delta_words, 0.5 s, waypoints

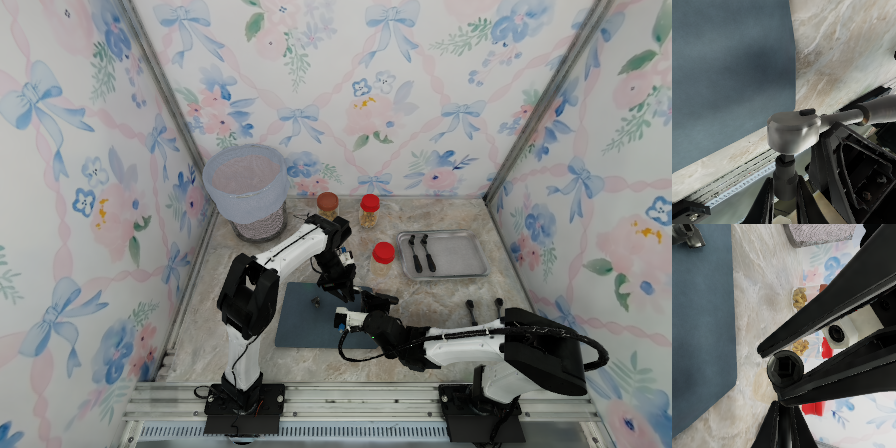R 89 779 362, -28 36 89, 4 -92 39, 10. L 40 764 349, 42 80 -42, 86 -50 -8, 15. Camera 901, 0 78 63, 100 -1 0

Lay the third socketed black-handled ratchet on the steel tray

R right 0 tipaway 0 close 10 L right 2 away 2 tipaway 1 cw 1 close 15
